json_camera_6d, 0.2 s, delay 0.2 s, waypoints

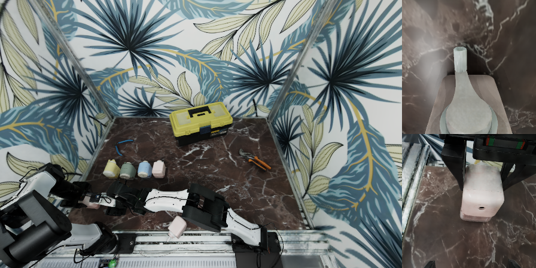R -401 299 662, -85 28 45, 0 -85 53, 59. L -521 300 697, 6 62 78, 4 -79 62, 53. Camera 801, 1 -62 -78
{"right": {"position": [-0.401, 0.299, 0.662], "rotation": [-0.527, -0.450, -0.721, -0.003, -0.847, 0.531], "gripper": 0.059}, "left": {"position": [-0.521, 0.300, 0.697], "rotation": [-0.997, 0.011, 0.072, 0.036, -0.786, 0.617], "gripper": 0.053}}

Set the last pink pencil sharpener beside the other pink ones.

{"right": {"position": [-0.355, 0.328, 0.660], "rotation": [-0.692, -0.265, -0.671, -0.121, -0.874, 0.471], "gripper": 0.060}, "left": {"position": [-0.514, 0.304, 0.699], "rotation": [-0.994, 0.027, 0.103, 0.044, -0.783, 0.620], "gripper": 0.013}}
